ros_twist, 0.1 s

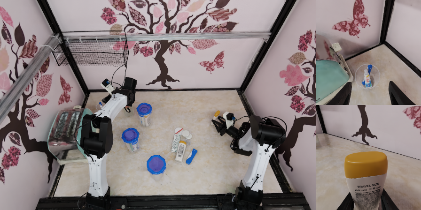R 439 -296 59, 80 59 -9, 60 -80 4, 39. L 507 337 201, 45 79 -41, 87 -50 -2, 59. Camera -124 55 875, 64 0 -77, -2 -100 -1

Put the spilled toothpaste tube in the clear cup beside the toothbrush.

right_twist: {linear: {x: 0.000, y: -0.002, z: -0.017}, angular: {x: 0.01, y: 0.04, z: 0.00}}
right_gripper: {position: 0.026}
left_twist: {linear: {x: 0.000, y: 0.000, z: 0.000}, angular: {x: 0.00, y: 0.00, z: 0.00}}
left_gripper: {position: 0.060}
